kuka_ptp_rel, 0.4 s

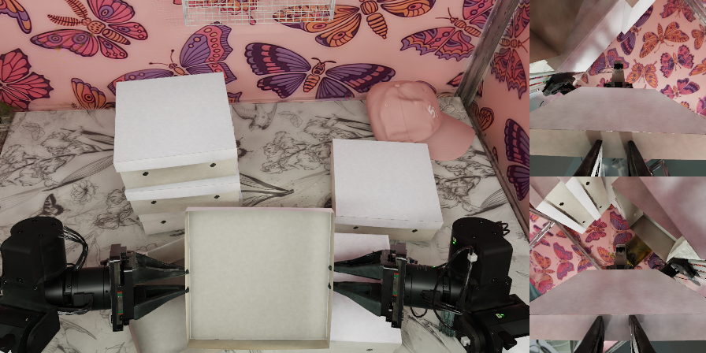R joints 12 48 19 3 -63 109, 185 -110 201, 21 96 -18, -68 1 -73, 25. L joints -11 46 19 0 65 -107, 176 113 203, 20 -97 -17, 68 1 74, 25. Camera -117 1 803, 62 -1 -78, 0 -100 1

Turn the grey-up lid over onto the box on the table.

R: PTP_REL {A1 -2.01, A2 11.74, A3 -3.72, A4 28.13, A5 -7.04, A6 -19.23}
R: GRIP(25.6)
L: PTP_REL {A1 1.63, A2 11.34, A3 -3.64, A4 28.82, A5 6.86, A6 19.77}
L: GRIP(25.2)
